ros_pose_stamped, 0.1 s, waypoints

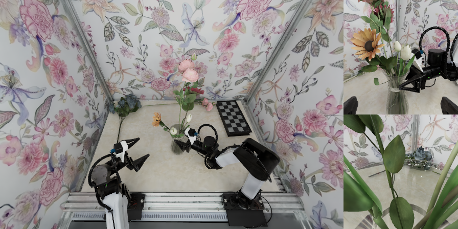R 301 20 166, 53 85 -3, 85 -53 0, 68. L 171 199 285, 57 -82 10, -82 -57 1, 95. Camera -128 62 882, 64 0 -77, 0 -100 0
right_pose: {position: {x: 0.3006, y: 0.0204, z: 0.1663}, orientation: {x: -0.626, y: -0.347, z: -0.609, w: 0.341}}
right_gripper: {position: 0.0684}
left_pose: {position: {x: 0.1708, y: 0.1989, z: 0.2845}, orientation: {x: 0.595, y: -0.308, z: 0.656, w: 0.348}}
left_gripper: {position: 0.0946}

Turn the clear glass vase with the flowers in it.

right_pose: {position: {x: 0.2854, y: 0.0340, z: 0.1764}, orientation: {x: -0.545, y: -0.451, z: -0.548, w: 0.446}}
right_gripper: {position: 0.0572}
left_pose: {position: {x: 0.1704, y: 0.1985, z: 0.2841}, orientation: {x: 0.598, y: -0.306, z: 0.656, w: 0.344}}
